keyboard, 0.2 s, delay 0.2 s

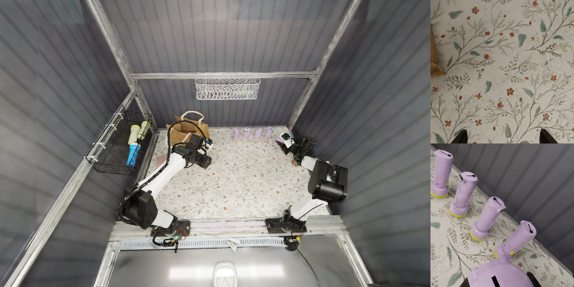R 408 701 598, -45 27 85, 72 -45 52, 35. L -63 697 443, 35 86 38, 80 -7 -59, 55. Camera 875, -1 77 63, 100 1 0

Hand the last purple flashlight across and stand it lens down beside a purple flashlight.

R> d22 f6 w41 k5 e10 j5 x17 L> d1 r1 w1 x1
